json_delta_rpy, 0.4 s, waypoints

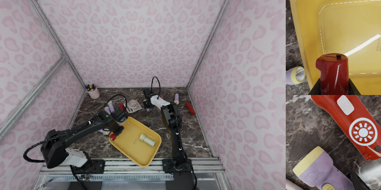R 477 -117 23, 31 9 -95, 27 -96 0, 51. L 205 109 109, 11 -10 -99, -62 -79 1, 37. Camera -98 -65 898, 63 -1 -77, -1 -100 0

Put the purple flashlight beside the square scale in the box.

{"right": {"position": {"x": 1.5, "y": -0.5, "z": 2.3}, "rotation": {"roll": -0.1, "pitch": -0.1, "yaw": 0.8}, "grip": 0.00}, "left": {"position": {"x": 1.9, "y": -2.5, "z": -81.0}, "rotation": {"roll": -1.0, "pitch": -1.9, "yaw": 3.4}, "grip": 0.00}}
